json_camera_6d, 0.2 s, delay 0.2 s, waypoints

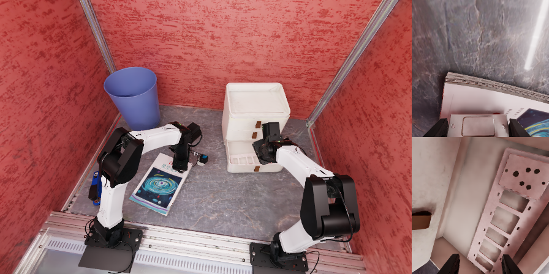R 244 67 858, 1 11 99, 37 92 -10, 39. L -111 135 886, -6 63 77, -7 77 -63, 56. Camera 821, 2 -62 -78
{"right": {"position": [0.244, 0.067, 0.858], "rotation": [0.927, -0.373, 0.036, 0.375, 0.921, -0.104], "gripper": 0.039}, "left": {"position": [-0.111, 0.135, 0.886], "rotation": [0.995, 0.095, 0.004, -0.071, 0.772, -0.632], "gripper": 0.056}}

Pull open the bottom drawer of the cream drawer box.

{"right": {"position": [0.249, 0.072, 0.891], "rotation": [0.979, -0.203, 0.013, 0.200, 0.952, -0.233], "gripper": 0.040}, "left": {"position": [-0.111, 0.135, 0.887], "rotation": [0.995, 0.103, -0.004, -0.082, 0.770, -0.633], "gripper": 0.015}}
